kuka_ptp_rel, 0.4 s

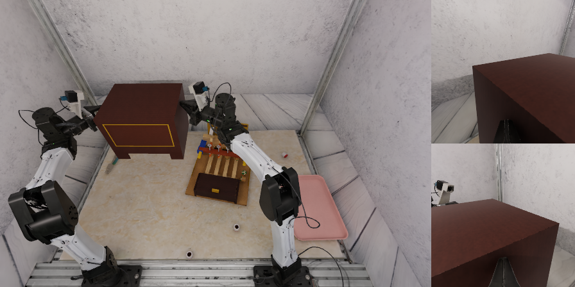R joints 28 114 110 10 -34 4, 487 55 418, 48 87 6, 88 -48 -3, 0. L joints 23 100 86 21 63 -9, 489 355 399, 77 -63 5, -63 -77 6, 0. Camera -129 -73 881, 67 1 -74, 0 -100 -1

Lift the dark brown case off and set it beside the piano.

R: PTP_REL {A1 2.30, A2 2.74, A3 -3.86, A4 5.23, A5 2.38, A6 -0.01}
L: PTP_REL {A1 2.86, A2 2.65, A3 -6.81, A4 6.29, A5 1.10, A6 0.41}
